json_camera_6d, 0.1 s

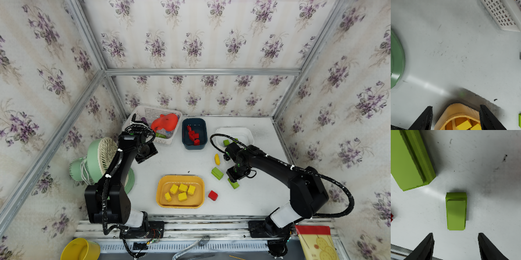R 215 257 856, -1 64 77, 88 -36 31, 50. L -242 135 829, -1 42 91, 84 -49 23, 52. Camera 889, 1 -64 -77
{"right": {"position": [0.215, 0.257, 0.856], "rotation": [-0.475, -0.682, 0.557, 0.880, -0.357, 0.313], "gripper": 0.050}, "left": {"position": [-0.242, 0.135, 0.829], "rotation": [-0.544, -0.762, 0.351, 0.839, -0.491, 0.234], "gripper": 0.052}}

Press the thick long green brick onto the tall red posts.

{"right": {"position": [0.217, 0.276, 0.875], "rotation": [-0.474, -0.680, 0.559, 0.881, -0.357, 0.311], "gripper": 0.050}, "left": {"position": [-0.242, 0.135, 0.828], "rotation": [-0.544, -0.763, 0.350, 0.839, -0.491, 0.233], "gripper": 0.051}}
